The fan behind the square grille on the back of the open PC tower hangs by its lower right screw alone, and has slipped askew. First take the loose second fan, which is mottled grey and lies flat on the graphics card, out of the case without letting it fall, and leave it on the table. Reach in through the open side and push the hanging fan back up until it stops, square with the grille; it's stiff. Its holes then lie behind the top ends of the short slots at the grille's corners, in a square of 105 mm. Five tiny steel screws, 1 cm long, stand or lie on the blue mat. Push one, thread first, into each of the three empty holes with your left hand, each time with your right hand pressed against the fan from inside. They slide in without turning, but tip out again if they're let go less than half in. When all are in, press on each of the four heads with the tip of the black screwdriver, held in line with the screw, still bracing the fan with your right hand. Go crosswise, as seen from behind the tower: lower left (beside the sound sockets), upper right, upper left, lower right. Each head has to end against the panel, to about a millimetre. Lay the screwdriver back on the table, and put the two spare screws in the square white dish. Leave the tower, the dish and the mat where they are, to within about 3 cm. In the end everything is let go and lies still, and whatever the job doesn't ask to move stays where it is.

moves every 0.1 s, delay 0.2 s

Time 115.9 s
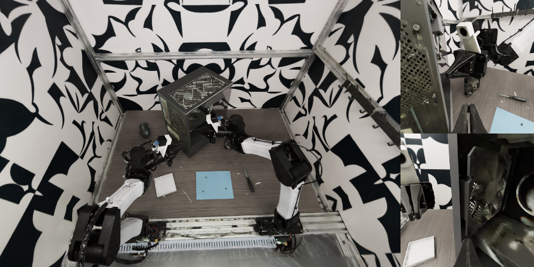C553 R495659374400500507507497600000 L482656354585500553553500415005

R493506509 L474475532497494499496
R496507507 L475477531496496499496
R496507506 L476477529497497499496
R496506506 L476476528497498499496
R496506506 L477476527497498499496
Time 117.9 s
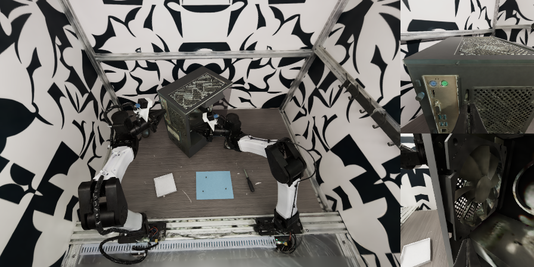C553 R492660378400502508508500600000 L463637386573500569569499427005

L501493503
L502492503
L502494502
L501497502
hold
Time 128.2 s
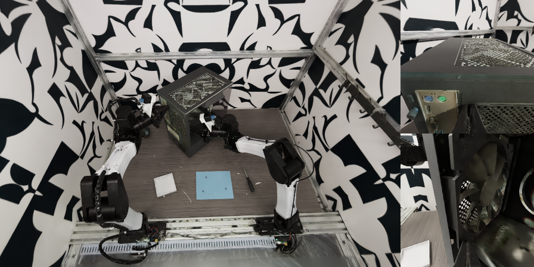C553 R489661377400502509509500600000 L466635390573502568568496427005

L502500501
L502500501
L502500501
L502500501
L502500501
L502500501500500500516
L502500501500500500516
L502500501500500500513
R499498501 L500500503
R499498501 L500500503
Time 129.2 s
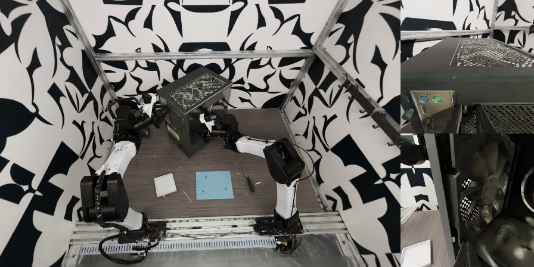C553 R489661377400502508508501600000 L466635389575502566566496425019

R499498501 L500500503
R499498501 L493500497
R499498501 L487501492
R499498501 L483505479500500500500
R500498501 L481509465500503500500
R506498502 L496516456501507500500
R512498503 L514516455503512500500
R517498504 L526519457504515501500
R531500500501499500500 L531521458504516501505
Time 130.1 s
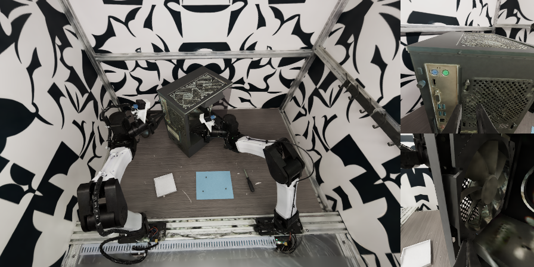C553 R489661377400502508508501600000 L461640383574503567567494426020

R543502496501499498500 L530521458504516501505
R552501493502498497500 L529519458505515501500
R555499495503500496514 L528518459506515501500
R555501494504500494505 L528518459506515500500
R552508490502499491500 L527519459506514500500
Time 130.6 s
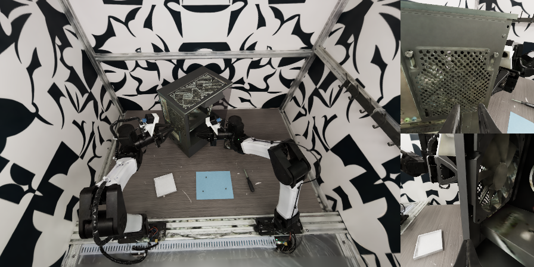C553 R498663371400504500500502600001 L471650370584503554554493416024

R540510493501500492500 L519512467506511500500
R532517492500501489506 L519513467506511500500
R526525490500502485507 L521513465506512500500
R526530488500503481506 L525521460504514500500
R527531486501503477505 L526524459503514500505
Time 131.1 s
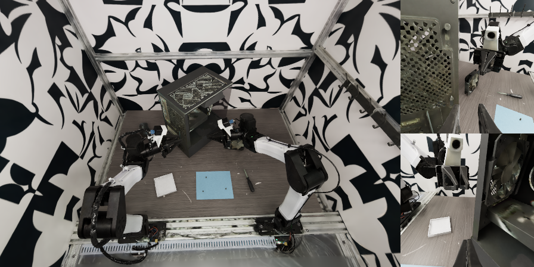C553 R511663366401512493493498600002 L480657360590502543543496410024

R527532487504504473500 L525525460503514500505
R524528492503505477500 L518520470502510500500
R525532489503505474500 L513517475502508500500
R525536486503504471500 L509513479502507500500
R525537482505503468507 L506511482501506500500
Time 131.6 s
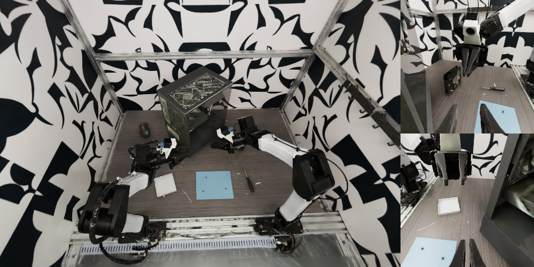C553 R515671358406533491489497599006 L490665349596501529529498404029

R526537479506502467507 L503509486500504501500
R529537479506502466508 L500507488
R531539479506502465500 L500507489
R533542479505503464506 L500507489
R535545478504503463500 L500507489
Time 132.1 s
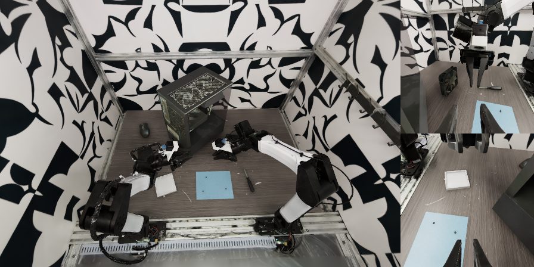C553 R518680349420560490485496599016 L492666347597500526526500403029

R537546478504503463505 L500505490
R538544479504503463500 L500502493
R539542479505503463505 L500499496
R539540480506504463500
R536530489505505471500
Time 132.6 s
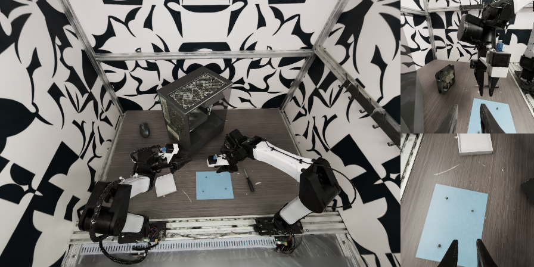C553 R522692337447584491478497597024 L492668344597501524524499403029

R536527492505506473500
R535524495505506474500
R534525492504506474500
R530521494503505478500
R531522496502506480506
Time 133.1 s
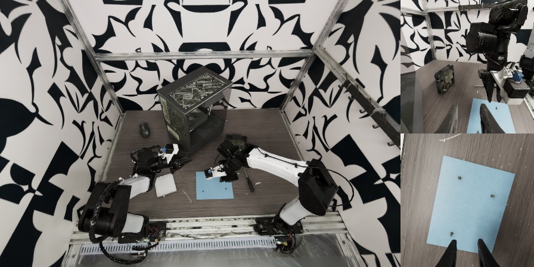C553 R526700330471595495474497596026 L492668344597501524524499403029

R532523498502506480506
R531523497501505480500
R530522497501505481500
R529520498501505482500
R529519498502505483500
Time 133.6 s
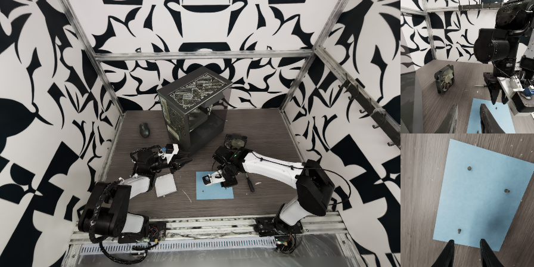C553 R528704326483598497473498596032 L492668344597501524524499403029

R529519498501504483500
R528518498501504483500
R527515501501505485500
R526513502501505487500
R525510504501505489500
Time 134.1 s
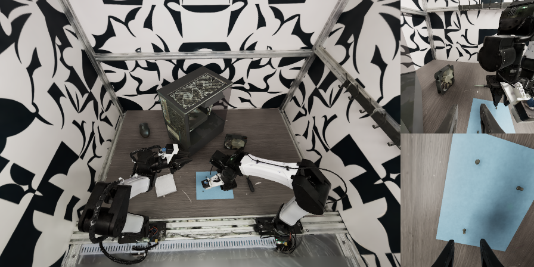C553 R529707324491600498473499596032 L492668344597501524524499403029

R525510504501504489500
R525510504501504489500
R525510504501504489500
R522509503500503490500
R516506503500503493500
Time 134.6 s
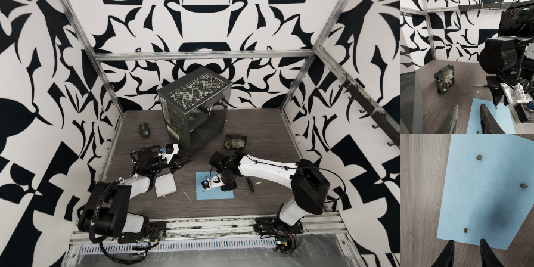C553 R531708324494600499474499597032 L492668344597501524524499403029

R510503503500502496500
R504501502
hold
hold
hold
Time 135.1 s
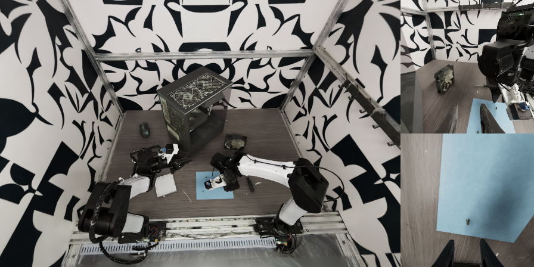C553 R536709325502600500476501597032 L492668344597501524524499403029

hold
R499504500
R499508500
R499513500
R498515501
R496514502
R495508503502500503500
R495507503502500503500
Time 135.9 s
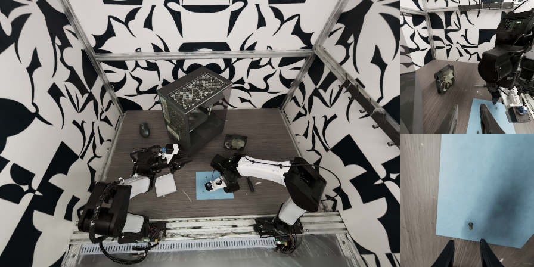C553 R537713324503600498476503597032 L492668344597501524524499403029

R495507503502500503500
R496508503501500503500
R496509502
R496508502
R496505502
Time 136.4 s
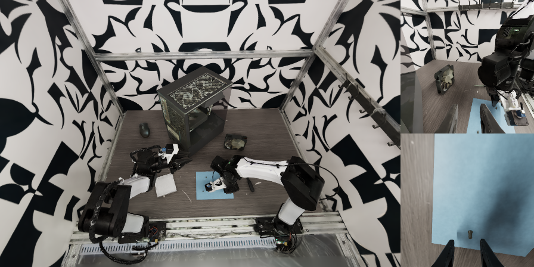C553 R537717324502600499477502597032 L492668344597501524524499403029

R496503502
R496501501
R496501501
R497501500
R497501500
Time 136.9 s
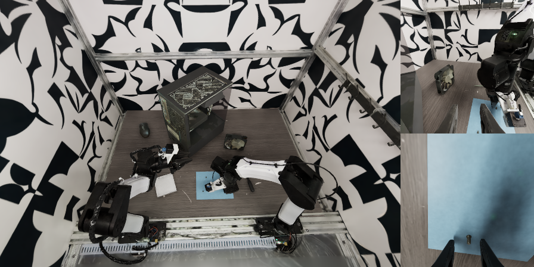C553 R537718324502600499477501597032 L492668344597501524524499403029

R497500500
R497500500
R498500499
R498500499
hold
